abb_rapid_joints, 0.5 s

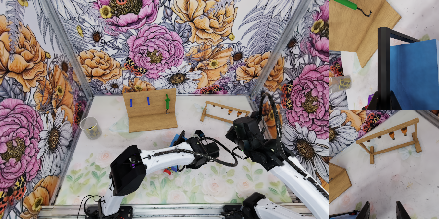R joints 29 56 59 -48 29 52, 274 -244 258, 78 -12 -61, -41 -84 -36, 31. L joints -67 114 94 -68 -52 -24, 269 2 156, 73 30 -61, -34 -61 -72, 13. Camera -134 67 880, 65 -1 -76, -1 -100 0
T_ROB_R: MoveAbsJ [28.7,56.4,59.1,-47.9,28.6,52.1], vmax, fine, tool0;
T_ROB_R: g_MoveTo 31.3;
T_ROB_L: MoveAbsJ [-67.2,114.3,93.5,-67.8,-51.8,-24.2], vmax, fine, tool0;
T_ROB_L: g_MoveTo 13.0;

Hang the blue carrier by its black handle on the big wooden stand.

T_ROB_R: g_MoveTo 31.5;
T_ROB_L: MoveAbsJ [-67.4,112.3,104.4,-77.9,-51.1,-20.7], vmax, fine, tool0;
T_ROB_L: g_MoveTo 0.0;
